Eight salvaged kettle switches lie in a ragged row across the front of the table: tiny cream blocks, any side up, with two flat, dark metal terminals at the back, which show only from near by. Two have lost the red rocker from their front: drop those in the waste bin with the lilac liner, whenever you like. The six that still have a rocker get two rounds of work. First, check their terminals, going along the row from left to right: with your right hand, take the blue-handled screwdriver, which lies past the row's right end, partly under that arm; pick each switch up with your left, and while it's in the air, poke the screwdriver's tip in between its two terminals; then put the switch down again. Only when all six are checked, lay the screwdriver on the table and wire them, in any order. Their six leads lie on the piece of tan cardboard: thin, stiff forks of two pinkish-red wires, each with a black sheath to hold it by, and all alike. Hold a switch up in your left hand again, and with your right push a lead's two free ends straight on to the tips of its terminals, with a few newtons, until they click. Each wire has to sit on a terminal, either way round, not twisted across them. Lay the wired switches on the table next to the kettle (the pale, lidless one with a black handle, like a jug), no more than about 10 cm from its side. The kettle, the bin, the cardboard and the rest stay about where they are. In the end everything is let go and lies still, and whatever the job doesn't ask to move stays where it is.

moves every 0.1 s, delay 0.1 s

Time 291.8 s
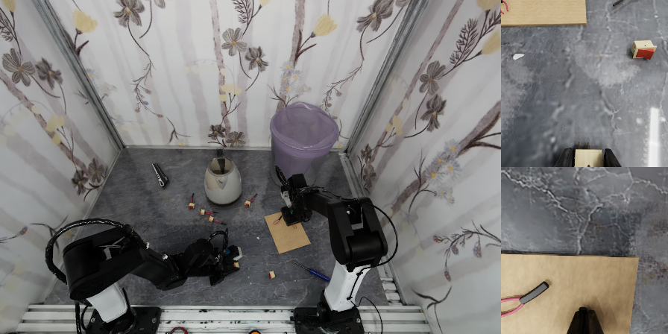C549 R546716367494598516594500533005 L494714323578559521528498404021

R501505498 L500500500500500500480
R501505498
R502505498
R501505498
R501505498
R502505498
R502505498
R501505498
R502505498
R502505498
R502490498 L500490500
R502475497 L499480500
R503457491502506503497 L498464506496495497490
R505441486507512508497 L496454512493491494490
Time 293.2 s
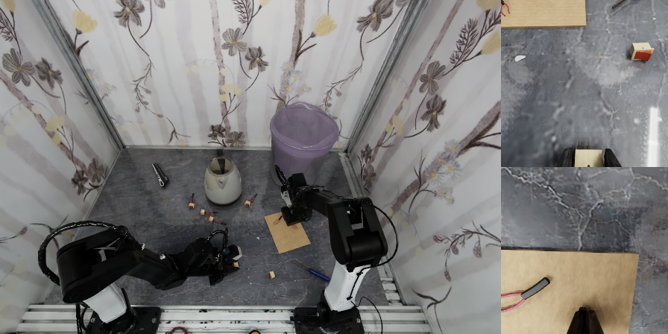C549 R546714366494599514594501533005 L495709324579558522529498404021

R505434479512519514496 L493459516483480487490
R505438472512524518497 L488469519473472481490
R504450466510526521496 L487477520466467475490
R502457466509526522496 L485478523463465470490
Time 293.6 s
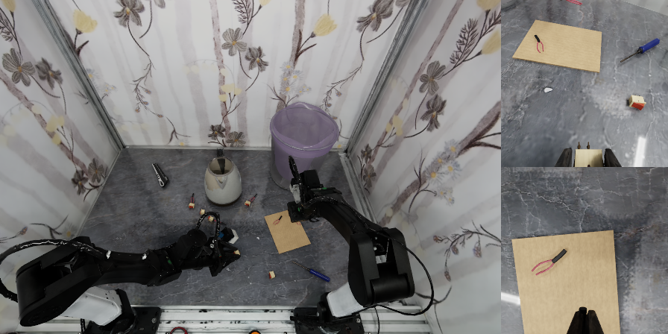C549 R547694359484594532598511516005 L494696329582548530546475415021

R500457466509525524496 L485474526464464464490
R499455468510524525496 L486469530465465460490
R485452474510519529496 L487466532466467456490
R471450480510515532496 L487465533467469453490
